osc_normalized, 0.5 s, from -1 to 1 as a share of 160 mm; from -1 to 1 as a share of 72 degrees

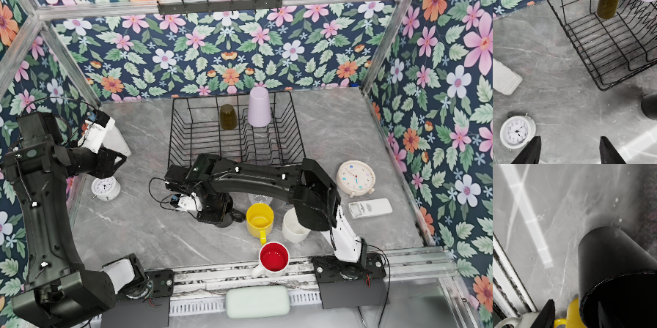R 157 70 107, -1 -1 -100, 97 -22 0, 37. L 271 311 284, 59 -30 -75, -46 -89 -1, 50. Camera -162 -8 885, 53 -3 -85, -8 -100 -2

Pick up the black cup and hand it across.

[-0.021, -0.051, -0.169, -0.023, 0.008, 0.000, 0.23, 0.000, 0.000, 0.000, 0.000, 0.000, 0.000, -0.04]
